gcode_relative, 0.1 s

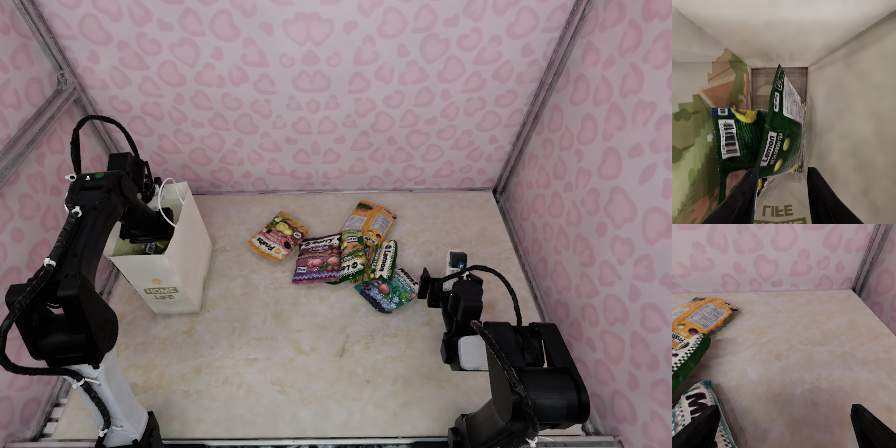R 383 -325 91, 94 -7 -32, -7 -100 1, 93. L 431 345 188, 29 -1 -96, 6 -100 2, 39. Camera -116 -66 880, 64 1 -77, -1 -100 -1

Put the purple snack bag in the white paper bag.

T2 G91 G1 X-5.7 Y-0.4 Z18.8 A0.6 B-2.3 C-1.3 S39.8
